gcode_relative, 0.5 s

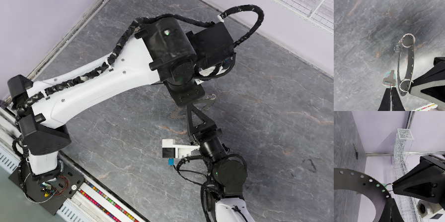R 346 60 169, 47 87 10, -5 -9 99, 2. L 367 97 193, 14 -8 -99, -48 -88 0, 1. Camera 169 7 769, 22 16 -96, 58 -81 0

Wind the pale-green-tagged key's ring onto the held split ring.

T1 G91 G1 X0.8 Y-0.2 Z0.6 A2.3 B4.1 C0.7 S0.0
T2 G91 G1 X-2.5 Y-4.8 Z-0.9 A1.9 B3.5 C0.1 S0.0
